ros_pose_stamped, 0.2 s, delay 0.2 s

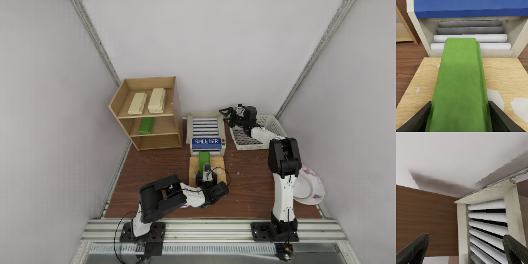R 609 -120 182, 63 74 -23, 11 -38 -92, 90. L 284 6 32, 91 7 -40, 6 -100 -5, 71. Camera -42 39 795, 64 1 -77, 0 -100 -1
right_pose: {position: {x: 0.6094, y: -0.1195, z: 0.1822}, orientation: {x: -0.771, y: 0.144, z: -0.310, w: 0.538}}
right_gripper: {position: 0.0897}
left_pose: {position: {x: 0.2837, y: 0.0061, z: 0.0322}, orientation: {x: -0.838, y: -0.009, z: -0.544, w: 0.038}}
left_gripper: {position: 0.0707}

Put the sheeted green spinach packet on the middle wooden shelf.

right_pose: {position: {x: 0.6094, y: -0.1195, z: 0.1820}, orientation: {x: -0.771, y: 0.144, z: -0.310, w: 0.538}}
right_gripper: {position: 0.0902}
left_pose: {position: {x: 0.2696, y: -0.0042, z: 0.0564}, orientation: {x: -0.830, y: -0.023, z: -0.557, w: 0.028}}
left_gripper: {position: 0.0640}
